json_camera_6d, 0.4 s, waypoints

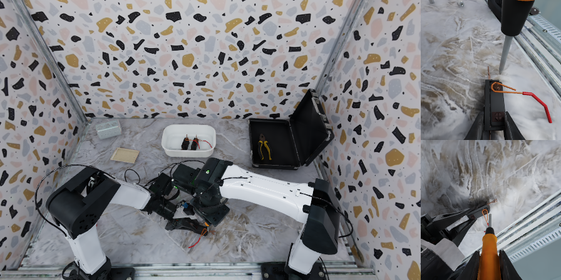R -4 242 711, -2 65 76, 73 53 -43, 20. L -57 309 818, 80 57 20, -31 68 -67, 23. Camera 855, 3 -66 -75
{"right": {"position": [-0.004, 0.242, 0.711], "rotation": [0.682, -0.542, 0.491, 0.731, 0.526, -0.434], "gripper": 0.020}, "left": {"position": [-0.057, 0.309, 0.818], "rotation": [0.514, -0.470, -0.717, -0.314, 0.675, -0.667], "gripper": 0.023}}

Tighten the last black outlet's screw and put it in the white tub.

{"right": {"position": [0.050, 0.183, 0.748], "rotation": [0.608, -0.703, 0.369, 0.792, 0.502, -0.348], "gripper": 0.000}, "left": {"position": [-0.074, 0.187, 0.798], "rotation": [0.570, -0.604, -0.557, 0.017, 0.686, -0.727], "gripper": 0.000}}
